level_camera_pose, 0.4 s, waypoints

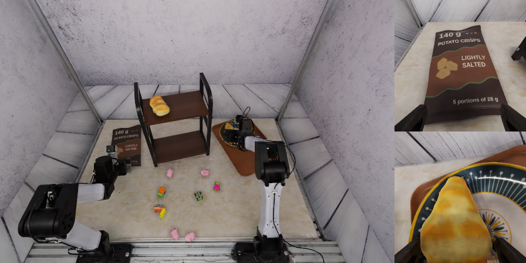R 197 837 712, -19 67 72, 98 20 7, 87. L -396 800 515, -12 48 87, 99 4 11, 87. Camera 886, -1 75 66, 100 1 0
R549709428481567572598520507087 L401700379488548587599504511087

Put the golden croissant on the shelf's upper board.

R548710432481564575597521507087
